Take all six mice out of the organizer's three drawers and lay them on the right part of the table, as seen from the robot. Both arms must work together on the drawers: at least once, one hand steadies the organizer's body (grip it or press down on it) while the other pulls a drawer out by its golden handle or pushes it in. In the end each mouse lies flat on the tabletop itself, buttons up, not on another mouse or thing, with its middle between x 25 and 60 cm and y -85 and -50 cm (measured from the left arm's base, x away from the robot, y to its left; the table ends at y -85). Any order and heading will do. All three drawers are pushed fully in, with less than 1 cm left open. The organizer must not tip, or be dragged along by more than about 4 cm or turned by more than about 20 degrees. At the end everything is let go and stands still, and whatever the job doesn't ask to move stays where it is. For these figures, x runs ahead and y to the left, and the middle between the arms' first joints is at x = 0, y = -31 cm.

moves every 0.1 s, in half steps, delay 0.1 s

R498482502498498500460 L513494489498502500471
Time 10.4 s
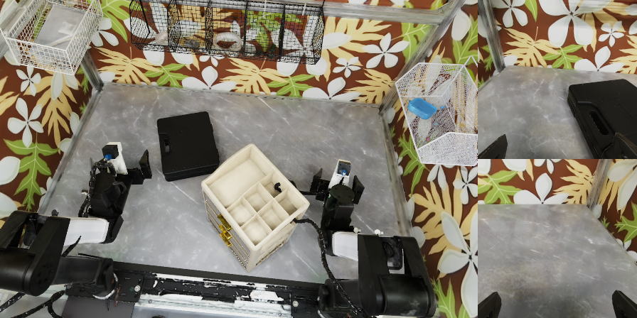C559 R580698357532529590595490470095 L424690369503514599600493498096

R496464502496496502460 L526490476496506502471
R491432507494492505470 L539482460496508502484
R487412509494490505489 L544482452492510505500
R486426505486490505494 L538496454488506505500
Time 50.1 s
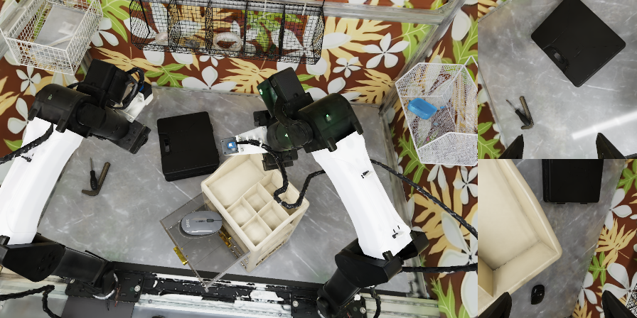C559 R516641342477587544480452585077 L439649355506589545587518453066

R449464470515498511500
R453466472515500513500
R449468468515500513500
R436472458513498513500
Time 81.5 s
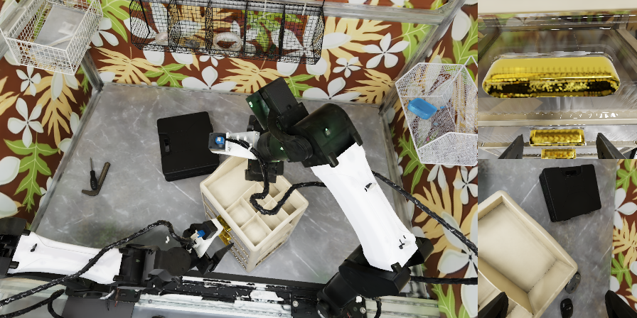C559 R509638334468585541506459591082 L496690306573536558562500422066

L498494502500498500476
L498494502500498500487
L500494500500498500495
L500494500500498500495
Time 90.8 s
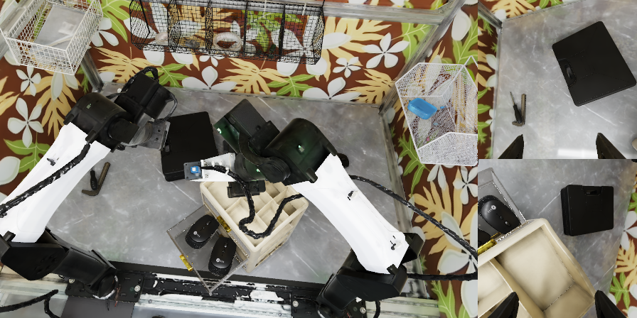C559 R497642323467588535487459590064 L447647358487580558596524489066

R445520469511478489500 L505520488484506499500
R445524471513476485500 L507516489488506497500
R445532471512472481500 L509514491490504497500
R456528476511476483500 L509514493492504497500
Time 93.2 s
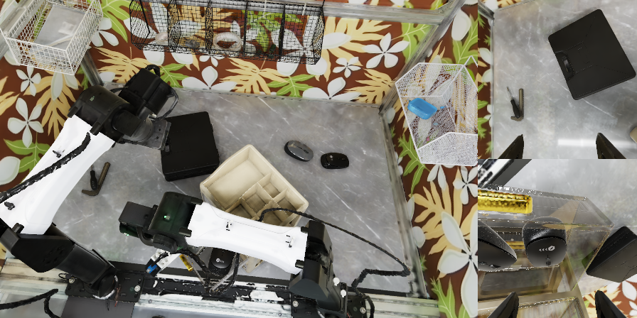C559 R477678305505593535425481563064 L447650357488584552596523485066

R510502503505494490500
R510498501505494492500
R510496501505496492500
R510498501503496492500
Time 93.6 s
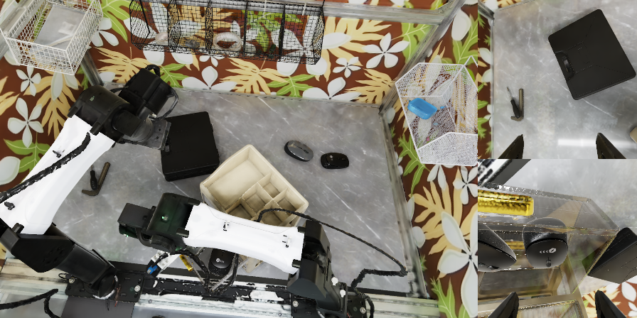C559 R477679305507593536424482562064 L447650357488584552596523485066

R510498501503496494500
R506498501502498496500
R504500502
hold
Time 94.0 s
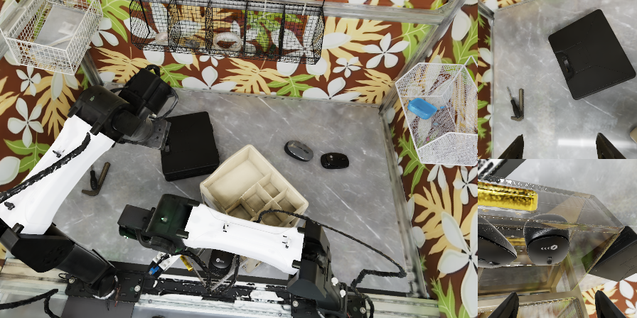C559 R478679306508592537422483560064 L447650357488584552596523485066

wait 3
R500506498
R500512498500500498500
R500518498
R496518498
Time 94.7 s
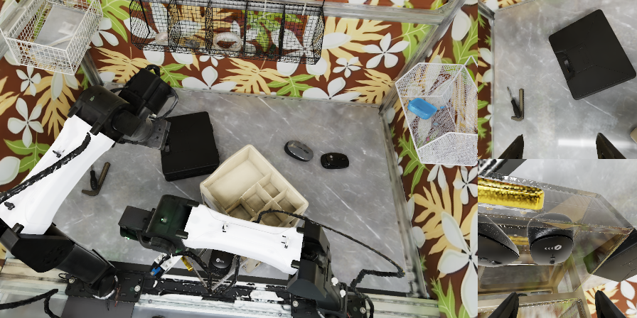C559 R479680305510592537422485560064 L447650357488584552596523486066

R492520501500502500500
R490518503
R490516503
R490520503
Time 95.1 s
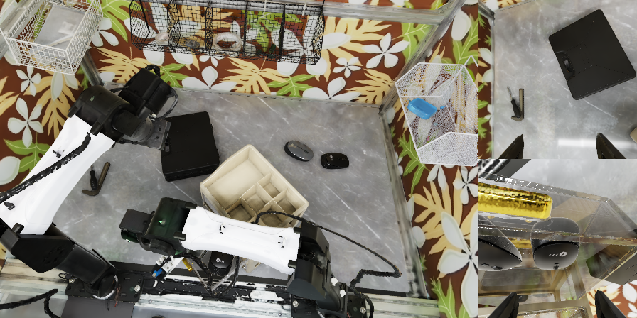C559 R480682305512592536421487560064 L447650357488584552596523486066

R490520503500502502500
R490520503
R490520503
R492524503498504502500
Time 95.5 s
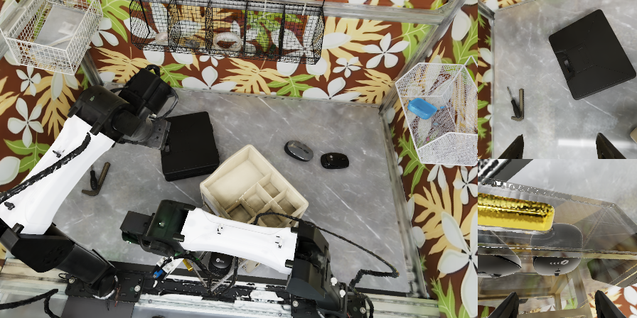C559 R480685305513592536421488560064 L447650357488584552596523486066

R490522505
R490522505
R492524505498504502500
R492524505
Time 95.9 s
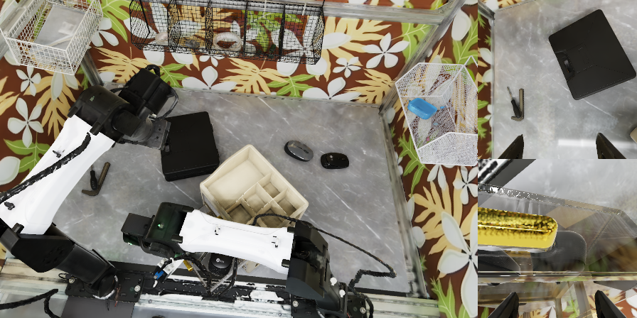C559 R480688305514592536421489560064 L447650357488584552596523486066

R492524505
R494524505498504502500
R494524505
R493524507498506502500
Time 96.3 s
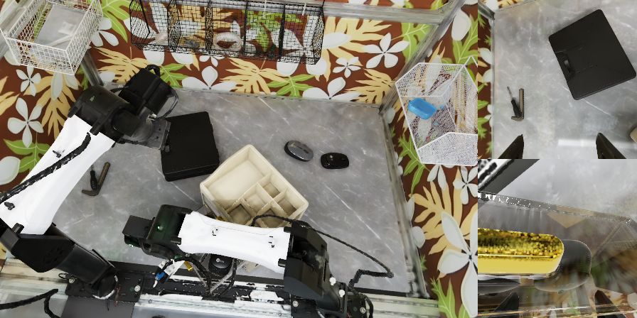C559 R480691305515592536421490560064 L447650357488584552596523486066

R493526507
R493522507498504500500
R495522507
R497522508496506502500
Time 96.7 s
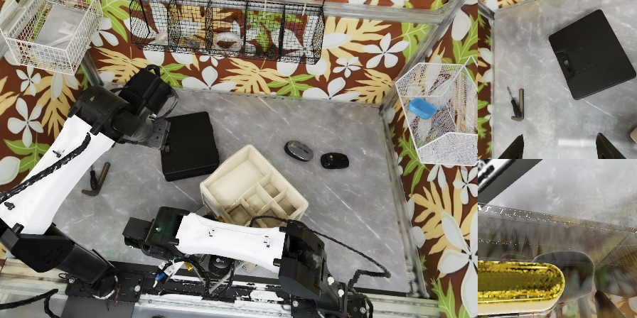C559 R479693305516592536421491560064 L447650357488584552596523486066

R497522510496506502500
R499524510496506502500
R497522508496506500500
R496518504
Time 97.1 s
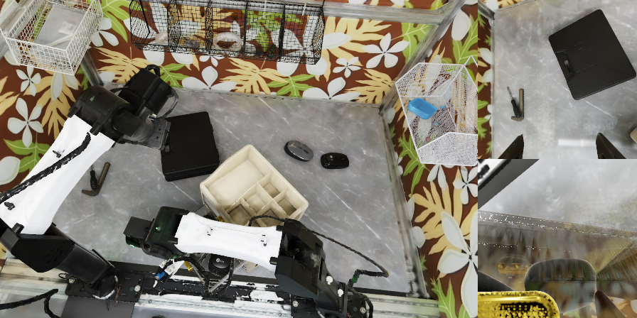C559 R480696306517592535421492561064 L447650357488584552596523486066

R496512504
R496508502496504504500
R496506502496504504500
R496506502496504504500
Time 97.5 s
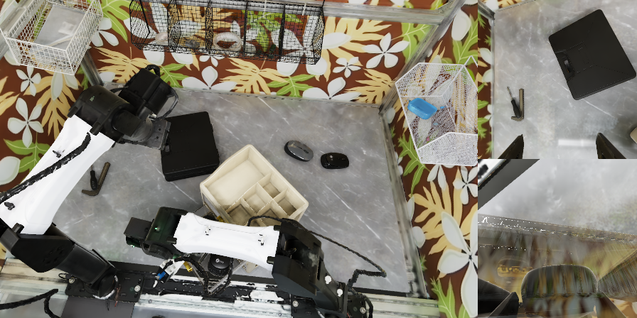C559 R480697306518592535421492561064 L447650357488584552596523486066

R496504502
R498504502
hold
hold
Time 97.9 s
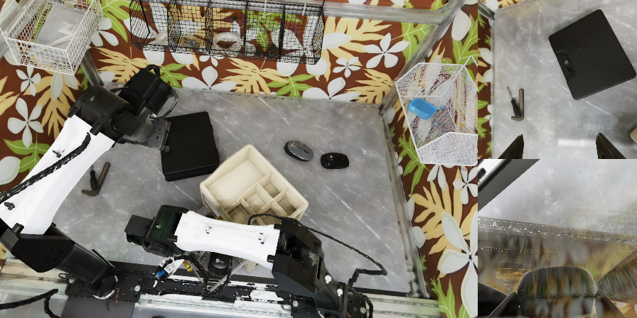C559 R479697306517593533422492562064 L447650357488584552596523486066

hold
hold
R500500500502500500460
R500500500502500500460
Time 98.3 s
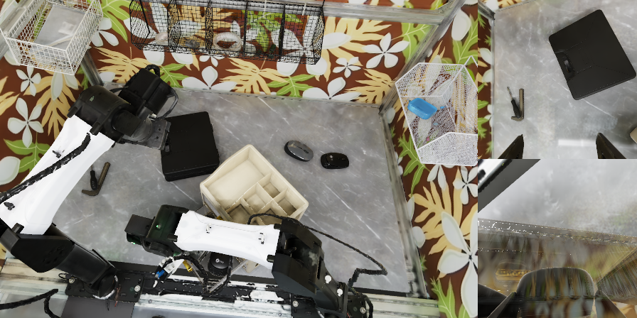C559 R479697306517593533422492562062 L447650357488584552596523486066

R500500500502500500460
R500500500502500500460
R500500500502500500460
hold
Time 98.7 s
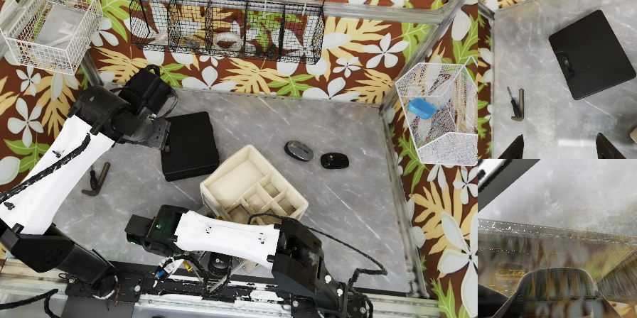C559 R479697306517593533422492562059 L447650357488584553596523486066

hold
R502492498498498502490
R501482494494496503490
R499468486491494507490
R496456480487492509490
R492436473485490511490
R487420467483488516490
R489410465489490515490
R497410464495490514490
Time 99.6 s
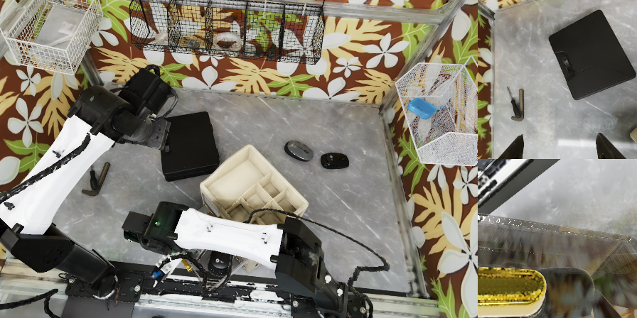C559 R477693304513595528421493561059 L447650357488584553596523486066

R503408462503492512490
R506406459507494513490
R508420473507496511490
R509436485505498510490
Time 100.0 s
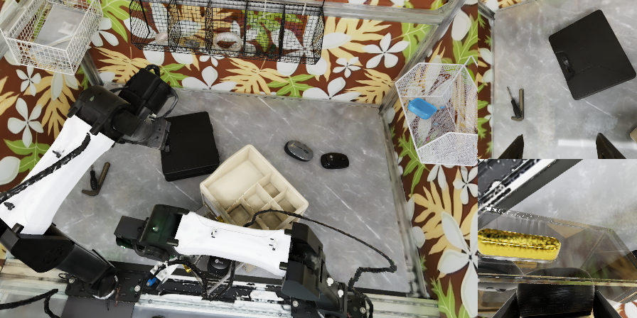C559 R476686299510595529420490559059 L447650357488584553596523486066

R507450493503500510490
R506458495503500510490
R506460497503498510490
R506460497503498508490
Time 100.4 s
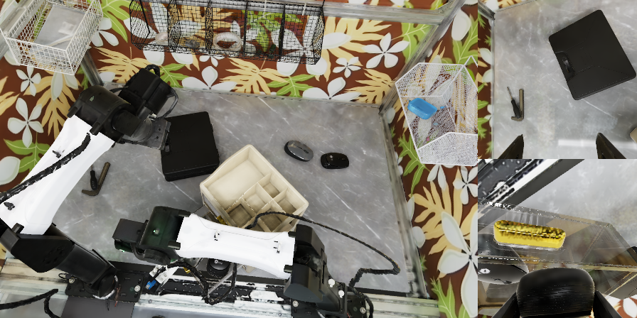C559 R476684299509595530420489559059 L447650357488584553596523486066

R504462498503498508490
R502474498503498506490
R500488498
hold
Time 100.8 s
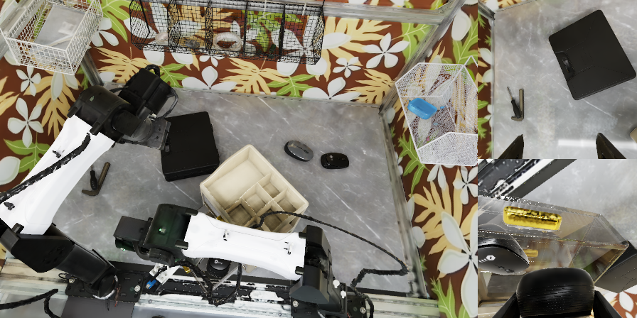C559 R477678298505595531420485558059 L447650357488584553596523486066

R498506500
R498506500
R498506500
R498506500
R498506500
R498506500
R498506500
R498506500
R498504500
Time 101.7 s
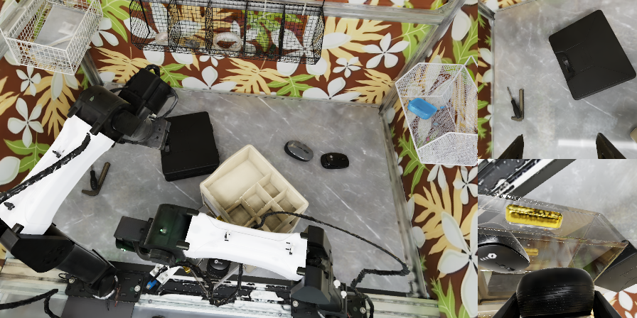C559 R477678298505595532420485558059 L447650357488584553596523486066

R498504500
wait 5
R490476499501502510490
R480450496504502522490
R474414496507504537490
R472388498508506549490
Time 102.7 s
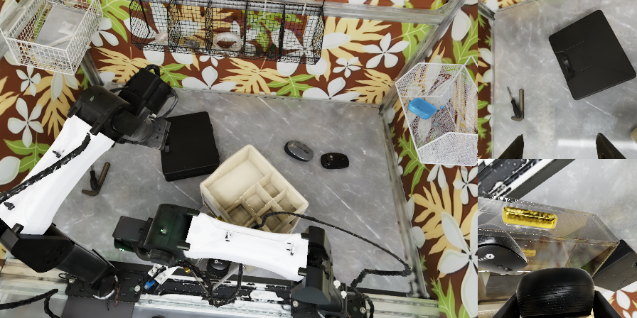C559 R475676298501595532420481558059 L447650357488584553596523486066

R489366511511510557490
R502348522511514561490
R530350540513518557490
R549358556513522553490
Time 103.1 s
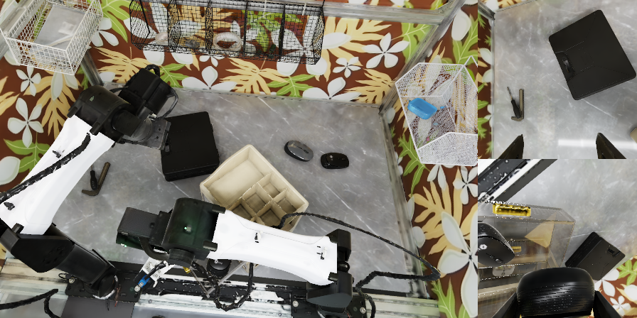C559 R474660298481591536428462558059 L447650357488584553596523486066

R566392566510522539490
R568416566507522530490
R565438556504518522490
R541462536503510516490
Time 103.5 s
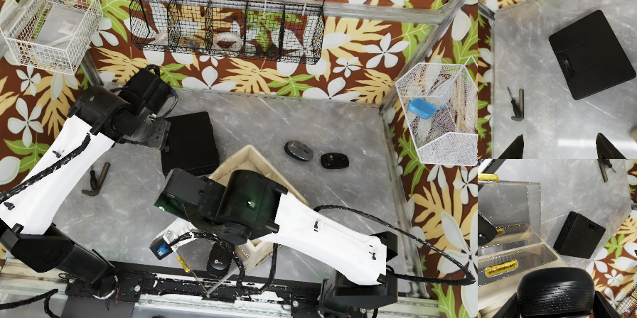C559 R484645308470585544444448564059 L447650357488584553596523486066

R545468532501508512490
R553468535501508512490
R566462544501510514490
R555466533501508514490
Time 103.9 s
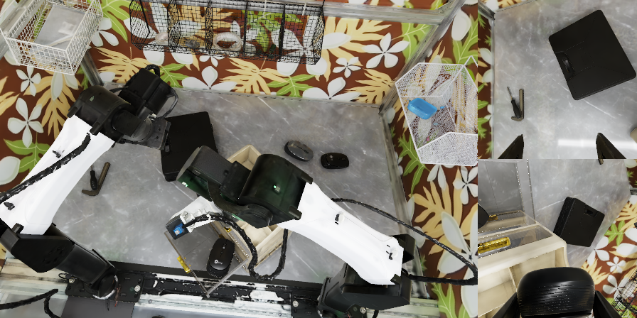C559 R492642315472584546450446567059 L447650357488584553596523486066

R553468529501506512490
R555472531499506512490
R566476540499510510490
R555478529499508510490
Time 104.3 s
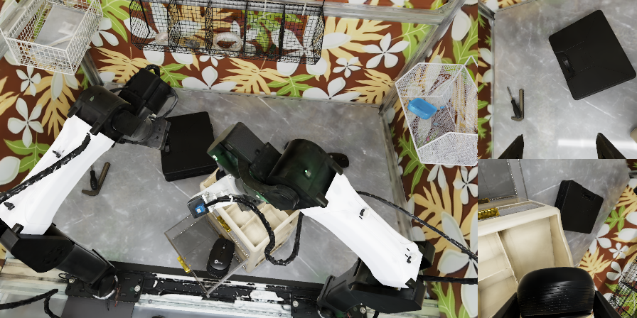C559 R502639322473583548456445571059 L447650357488584553596523486066

R552480523499504508490
R557486527499504508490
R569490536499508508490
R553488527501506508490
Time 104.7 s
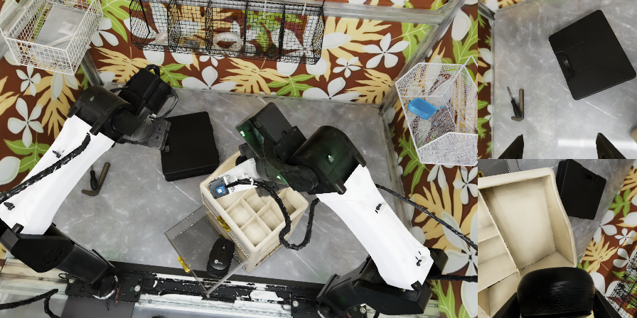C559 R512638328476584549462446575059 L447650357488584553596523486066

R548488524501504508490
R548494526499504506490
R565502534497508506490
R550500526499506506490
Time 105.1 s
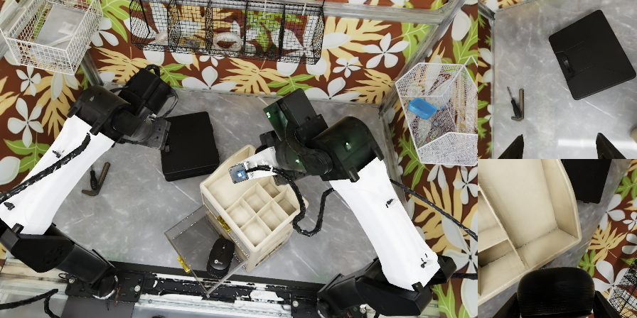C559 R523639334481585549467448579059 L447650357488584553596523486066

R546504520498504504490
R546506522498504504490
R561512531496510504490
R546506526498508504490
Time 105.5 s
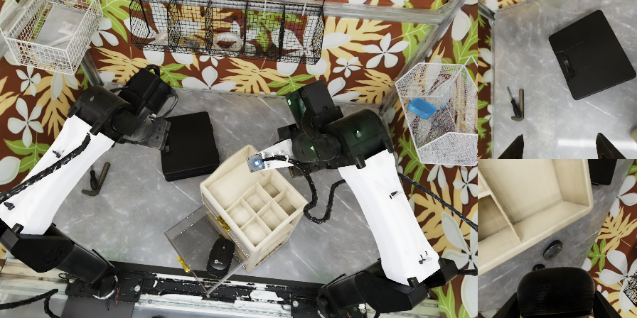C559 R533643339486588546472452583059 L447650357488584553596523486066

R542512524498506504490
R543522528496508502490
R555534535492512501490
R541522532496510500490
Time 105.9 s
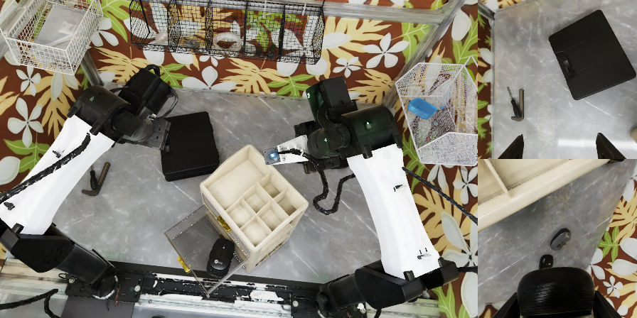C559 R543646342492590543477457587059 L447650357488584553596523486066

R537530533496510500490
R539538533494512499490
R556548537492516497490
R543534534496514498490
